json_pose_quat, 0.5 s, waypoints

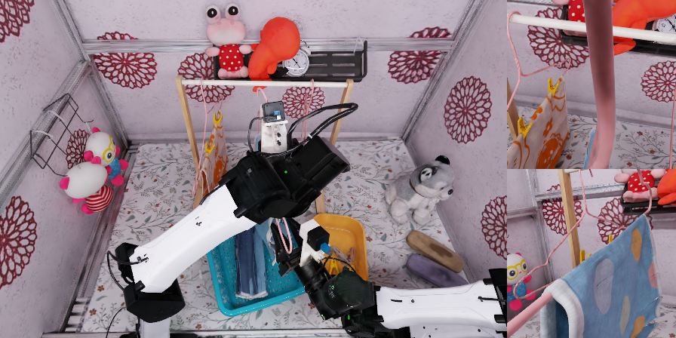R 184 -5 315, 87 46 16, 48 -87 -11, 37. L 296 31 462, 96 17 -24, 17 -98 1, 5. Camera -130 61 886, 64 -1 -77, -2 -100 -1
{"right": {"position": [0.184, -0.005, 0.315], "rotation": [0.227, -0.637, -0.121, -0.727], "gripper": 0.037}, "left": {"position": [0.296, 0.031, 0.462], "rotation": [0.049, -0.785, -0.072, -0.613], "gripper": 0.005}}

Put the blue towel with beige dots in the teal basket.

{"right": {"position": [0.201, -0.001, 0.283], "rotation": [0.243, -0.634, -0.118, -0.725]}, "left": {"rotation": [0.050, -0.785, -0.073, -0.613], "gripper": 0.000}}
